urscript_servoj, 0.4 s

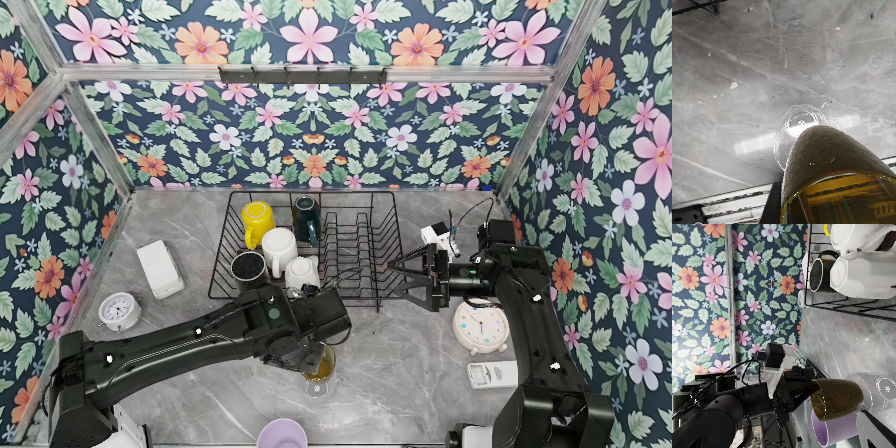R joints -8 78 69 -70 -77 5, 260 -176 283, 17 96 -23, 5 -25 -97, 94. L joints -66 97 90 -75 -8 -52, 161 5 168, 20 -6 -98, -25 -97 1, 5. Camera -115 -57 900, 63 -1 -78, -1 -100 1
servoj([-0.1419, 1.3617, 1.2078, -1.2277, -1.3492, 0.0952]) # right
rq_move(3) # right
servoj([-1.1592, 1.6921, 1.5693, -1.3028, -0.1478, -0.9064]) # left
rq_move(241) # left

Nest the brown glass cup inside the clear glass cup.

rq_move(1) # right
servoj([-1.1688, 1.6932, 1.3575, -1.0918, -0.1483, -0.9079]) # left
rq_move(255) # left
